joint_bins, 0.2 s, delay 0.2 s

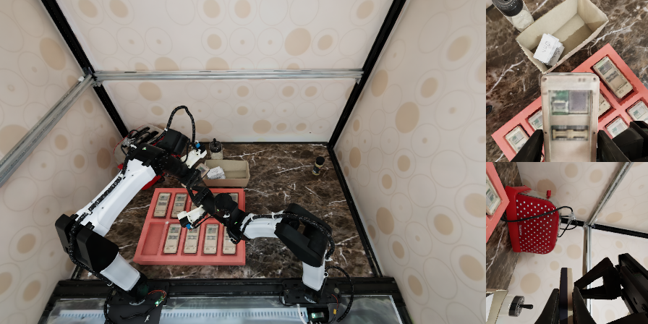R joints 58 106 54 52 6 -102, 300 131 218, 63 78 1, -16 12 98, 14. L joints -25 94 97 -66 6 12, 343 121 240, 36 -28 -89, -63 -78 -1, 52. Camera -129 -55 885, 64 -1 -77, -1 -100 0

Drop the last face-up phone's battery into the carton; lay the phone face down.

128 129 128 129 128 127 77 128 127 128 129 129 128 101
